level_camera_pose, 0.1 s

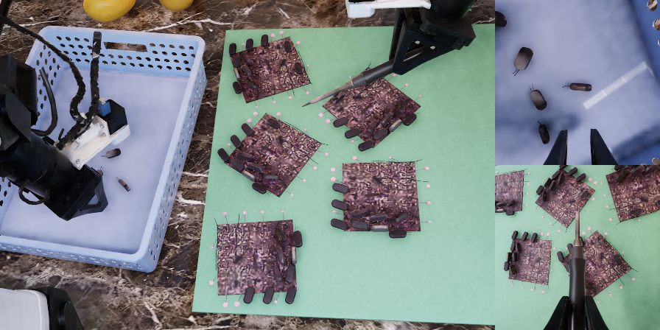R 115 619 484, -48 86 -19, -3 20 98, 15. L -295 700 354, 18 98 11, 76 -7 -65, 23. Camera 736, -11 87 49, 99 12 0
R529655371452586481497520598015 L426675339518598511576493435023

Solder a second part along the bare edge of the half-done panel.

R529656371452586481497521598000 L418675341512597522589500454022
